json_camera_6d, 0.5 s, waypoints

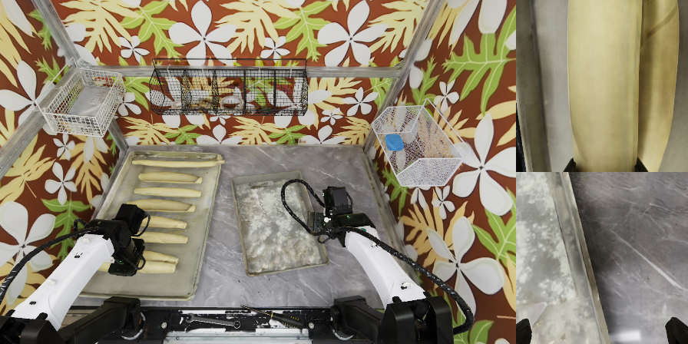R 222 172 843, 4 18 98, 99 8 -6, 90. L -384 285 782, -20 59 78, 4 -79 61, 36. Camera 881, 0 -63 -78
{"right": {"position": [0.222, 0.172, 0.843], "rotation": [0.091, -0.980, 0.179, 0.995, 0.082, -0.059], "gripper": 0.090}, "left": {"position": [-0.384, 0.285, 0.782], "rotation": [-0.978, -0.155, -0.137, 0.040, -0.790, 0.612], "gripper": 0.036}}

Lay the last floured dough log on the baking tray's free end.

{"right": {"position": [0.222, 0.172, 0.843], "rotation": [0.092, -0.980, 0.178, 0.995, 0.082, -0.059], "gripper": 0.089}, "left": {"position": [-0.396, 0.300, 0.790], "rotation": [-0.972, -0.177, -0.156, 0.041, -0.779, 0.626], "gripper": 0.000}}
